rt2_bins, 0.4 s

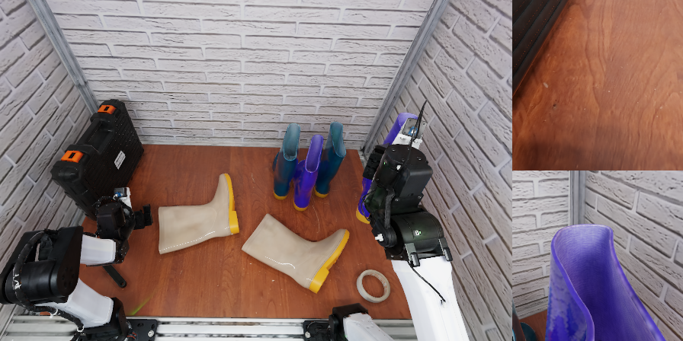R 289 -372 461, 84 -53 -14, -52 -85 10, 51. L 371 360 59, 86 14 -49, 16 -99 0, 94. Camera -111 -42 868, 64 -3 -77, 0 -100 4

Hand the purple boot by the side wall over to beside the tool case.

0 109 142 158 129 126 152 228 123 116 136 121 119 113 0
